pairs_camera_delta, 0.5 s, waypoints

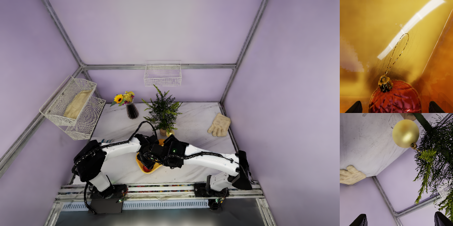R 37 152 708, 15 -26 95, -74 -67 -7, 67. L -142 335 826, 6 78 63, 74 39 -55, 65. Camera 899, 0 -64 -77

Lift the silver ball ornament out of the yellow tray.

R: position x=+1 y=-1 z=-3 rotation rx=+0.2 ry=-0.4 rz=+0.1 grip=-1 | L: position x=-4 y=+12 z=+8 rotation rx=-1.2 ry=-2.9 rz=+2.7 grip=+1
